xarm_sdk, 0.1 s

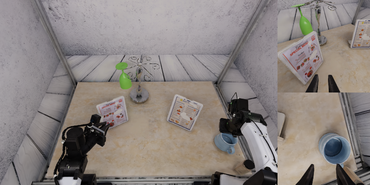R 248 -392 171, 30 -23 -93, -31 -94 13, 38. L 240 225 239, 83 -47 -29, -49 -87 1, 16. Camera -131 73 903, 66 -1 -75, -1 -100 0
right.set_servo_cartesian([247.6, -392.0, 171.4, 172.0, -20.7, -15.1])
right.set_gripper_position(361)
left.set_servo_cartesian([240.1, 225.2, 238.7, 178.1, -73.0, -27.5])
left.set_gripper_position(146)

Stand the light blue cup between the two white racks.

right.set_servo_cartesian([256.6, -395.6, 155.8, 176.7, -19.8, -20.3])
right.set_gripper_position(363)
left.set_servo_cartesian([239.3, 224.2, 242.2, 178.4, -73.1, -28.4])
left.set_gripper_position(144)
